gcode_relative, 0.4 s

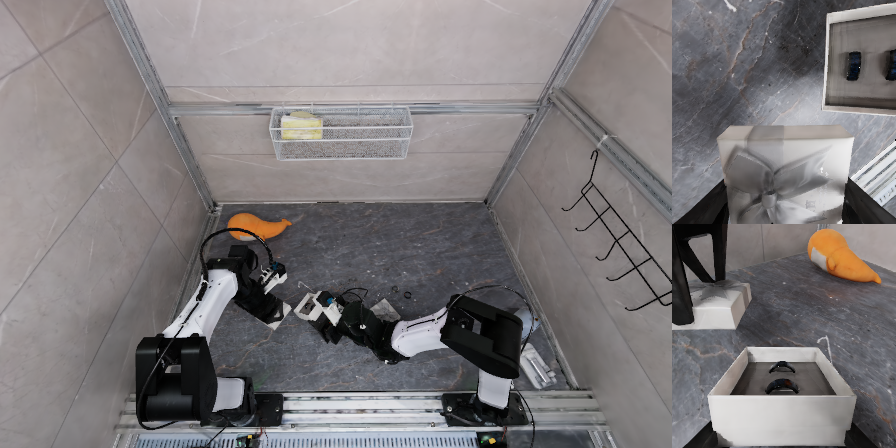R 231 116 85, 52 75 -42, 82 -57 0, 68. L 224 252 111, 2 -32 -95, -54 -80 26, 73. Camera -122 67 901, 64 0 -76, 0 -100 0

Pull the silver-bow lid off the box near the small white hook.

T1 G91 G1 X0.0 Y0.0 Z0.0 A0.0 B0.0 C0.0 S65.7
T2 G91 G1 X-13.2 Y15.1 Z-40.3 A6.3 B-4.5 C-0.3 S70.0
